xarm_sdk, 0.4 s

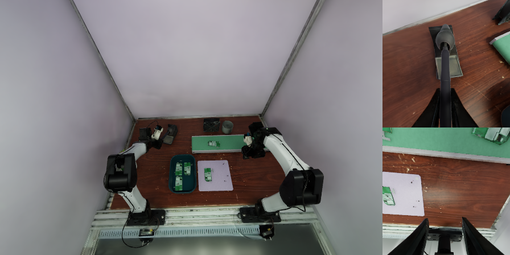R 275 -292 147, 4 1 -100, 8 -100 -1, 55. L 453 271 89, 62 -29 -73, -43 -90 -1, 16. Camera -106 35 898, 64 1 -77, -2 -100 -3
right.set_servo_cartesian([274.7, -291.6, 147.1, -179.4, -2.3, 4.8])
right.set_gripper_position(542)
left.set_servo_cartesian([453.0, 270.6, 88.7, -179.1, -43.4, -25.8])
left.set_gripper_position(158)

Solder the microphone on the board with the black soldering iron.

right.set_servo_cartesian([274.9, -291.6, 147.3, -179.4, -2.3, 4.8])
right.set_gripper_position(555)
left.set_servo_cartesian([467.1, 266.0, 81.6, -179.7, -42.5, -26.0])
left.set_gripper_position(0)
